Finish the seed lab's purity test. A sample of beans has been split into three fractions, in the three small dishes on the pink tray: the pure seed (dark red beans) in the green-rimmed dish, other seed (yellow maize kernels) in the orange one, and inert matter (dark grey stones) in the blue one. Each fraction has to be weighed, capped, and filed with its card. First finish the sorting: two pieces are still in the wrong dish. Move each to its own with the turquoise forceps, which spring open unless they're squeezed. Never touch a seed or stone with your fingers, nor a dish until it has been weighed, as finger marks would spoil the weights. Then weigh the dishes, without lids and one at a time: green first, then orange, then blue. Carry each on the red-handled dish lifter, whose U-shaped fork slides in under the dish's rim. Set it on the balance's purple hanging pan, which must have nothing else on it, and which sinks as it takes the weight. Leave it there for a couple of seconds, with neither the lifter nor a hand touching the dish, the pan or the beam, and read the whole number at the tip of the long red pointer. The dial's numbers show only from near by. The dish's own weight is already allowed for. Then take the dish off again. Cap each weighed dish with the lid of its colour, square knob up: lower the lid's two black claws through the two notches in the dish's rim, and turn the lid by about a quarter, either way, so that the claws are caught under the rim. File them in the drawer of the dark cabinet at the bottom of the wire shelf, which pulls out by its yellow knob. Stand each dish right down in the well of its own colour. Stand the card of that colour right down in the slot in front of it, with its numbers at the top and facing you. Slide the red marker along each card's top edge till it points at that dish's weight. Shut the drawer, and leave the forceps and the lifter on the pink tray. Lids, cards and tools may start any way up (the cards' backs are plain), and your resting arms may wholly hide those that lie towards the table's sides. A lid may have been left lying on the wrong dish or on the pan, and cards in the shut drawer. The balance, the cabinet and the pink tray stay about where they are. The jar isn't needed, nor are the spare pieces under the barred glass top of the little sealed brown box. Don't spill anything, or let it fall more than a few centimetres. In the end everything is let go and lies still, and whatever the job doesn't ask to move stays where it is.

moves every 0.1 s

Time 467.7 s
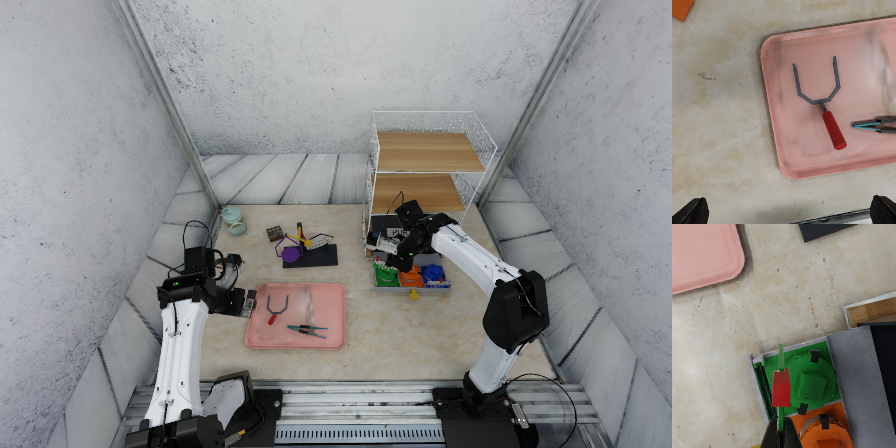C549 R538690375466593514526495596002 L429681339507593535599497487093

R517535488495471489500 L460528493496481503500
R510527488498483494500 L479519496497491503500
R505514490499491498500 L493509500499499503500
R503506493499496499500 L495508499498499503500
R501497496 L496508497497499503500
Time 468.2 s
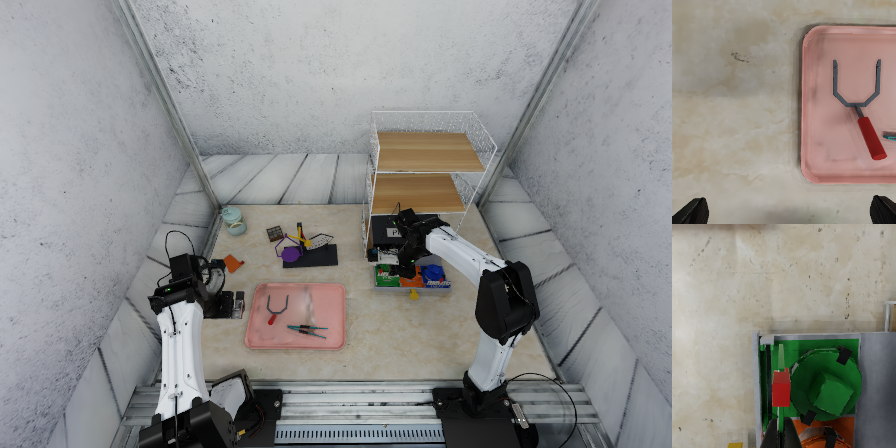C549 R541700373471595506506495600002 L422685338502593535600498499093

R501496495 L496509496497499502500
R502497493 L497508496497499502500
R502497493497500500500 L498505497
R502497493497500500500 L499502499
R502497493
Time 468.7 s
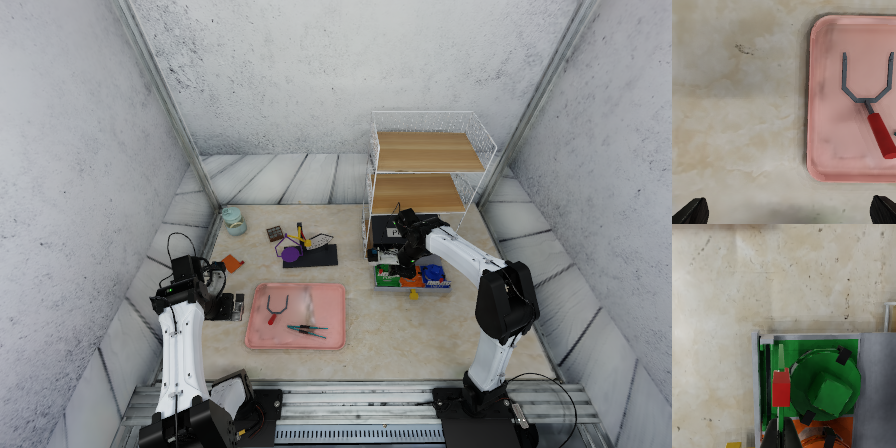C549 R542700373471595506505495600002 L421687337500594533600500500093

R501497495
R500496497
R500496499
R499496500
R499497501
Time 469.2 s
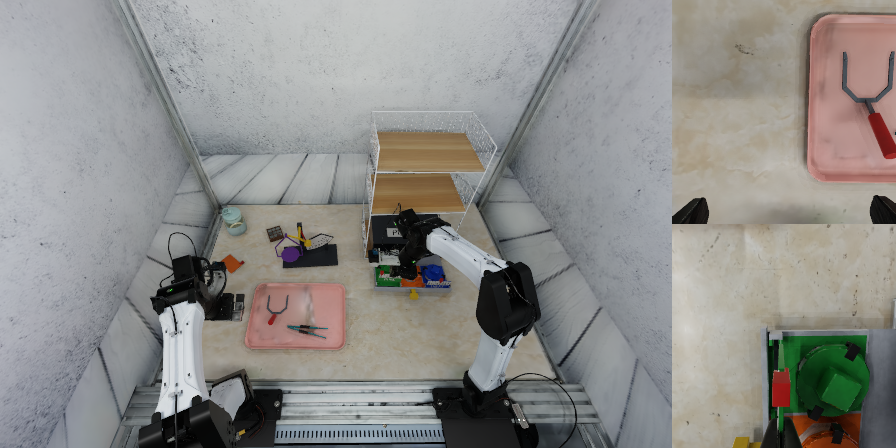C549 R542700372471596504505497600002 L421687337500594533600500500093

R498498501
R499499501
R499499502
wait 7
R500502499
R501503498499501499500
R501503498
R501503498
R501503498
R501503498
R501503498
R501503498
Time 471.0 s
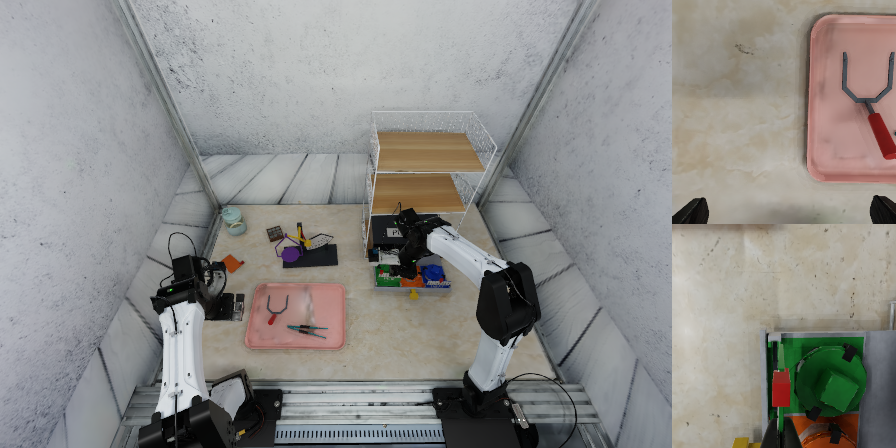C549 R542699372470595505505497600002 L421687337500594533600500500093

R501503498
R501503498
R501503499
R501502499
hold
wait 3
